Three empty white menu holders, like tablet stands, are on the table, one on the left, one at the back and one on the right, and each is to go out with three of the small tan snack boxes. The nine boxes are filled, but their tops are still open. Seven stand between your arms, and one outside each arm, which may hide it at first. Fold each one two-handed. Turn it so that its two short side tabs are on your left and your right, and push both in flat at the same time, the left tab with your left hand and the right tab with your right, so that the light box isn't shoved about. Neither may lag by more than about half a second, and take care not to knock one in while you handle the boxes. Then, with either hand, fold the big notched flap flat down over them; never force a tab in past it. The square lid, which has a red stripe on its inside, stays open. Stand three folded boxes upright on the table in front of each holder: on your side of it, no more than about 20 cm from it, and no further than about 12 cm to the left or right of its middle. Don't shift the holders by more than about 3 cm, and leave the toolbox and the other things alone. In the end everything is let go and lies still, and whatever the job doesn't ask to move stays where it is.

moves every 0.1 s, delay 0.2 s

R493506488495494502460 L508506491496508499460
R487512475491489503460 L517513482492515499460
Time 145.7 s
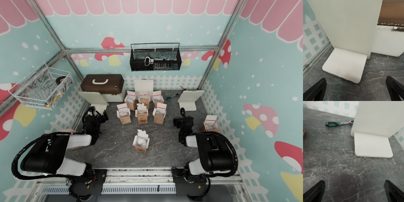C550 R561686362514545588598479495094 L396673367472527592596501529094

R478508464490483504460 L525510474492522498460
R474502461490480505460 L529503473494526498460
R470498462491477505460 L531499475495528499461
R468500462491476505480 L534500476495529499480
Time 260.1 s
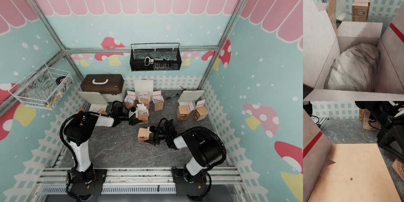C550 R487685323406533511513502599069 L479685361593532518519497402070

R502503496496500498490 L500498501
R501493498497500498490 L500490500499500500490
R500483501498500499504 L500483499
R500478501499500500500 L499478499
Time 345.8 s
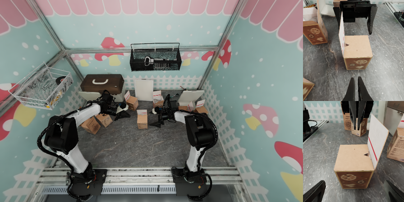C550 R494677352405532499499501600092 L459667353587550498499498400003

R478518504502502498500
R485512505502503498494
R489508505502502498494
R494504505502502499488
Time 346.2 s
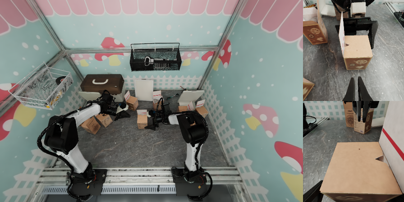C550 R485685350405532496497503600092 L459667353587550498499498400003

R498501505501501500491
R499500505501501500489
R498501504501501500493
R497501502501500499492
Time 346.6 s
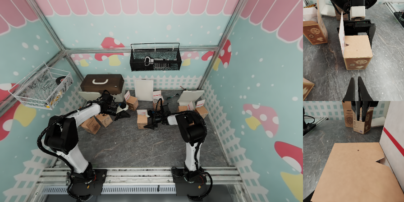C550 R484685350405532497497503600078 L459667353587550498499498400003

R497502502501500499495
R497502502501500499491
R497502502501500499492
R498501502501500499493
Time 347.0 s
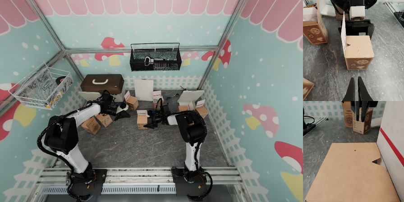C550 R484685351405532497498503600070 L459667353587550498499498400003

R499502503501501499493
R499501503
R500501501499501499490
R501501499498501498490
R500489502499501499490
R499478504500501499490
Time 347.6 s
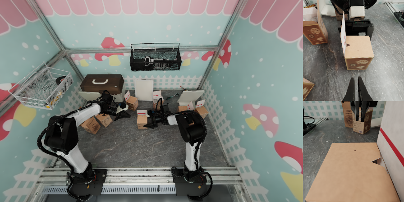C550 R484685351405532497498503600070 L459667353587550498499498400003

R499476503
R500474501503500500490
R500475499504500501490
R499475499505499502490
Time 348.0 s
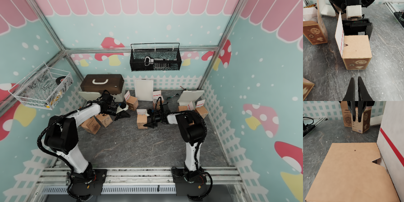C550 R484685352406534497499507600070 L459667353587550498499498400003

R499476500506499503490
R498476500506499503490
R498476500506499503490
R498476500506499503490
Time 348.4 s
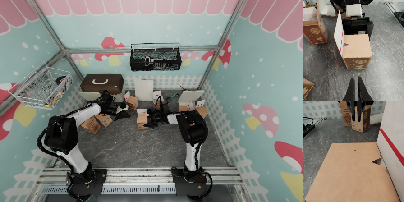C550 R484685351406535497500508600070 L459667353587550498499498400003

R498479500506499503490
R499487500504499503490
R499496499
hold
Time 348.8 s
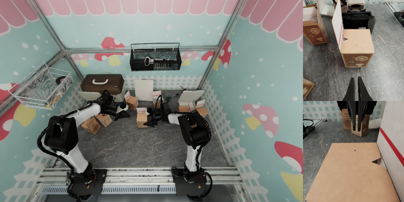C550 R484679352406534499500503600070 L459667353587550498499498400003

hold
R500501498499499501504
R500502497
R500502498498499500490
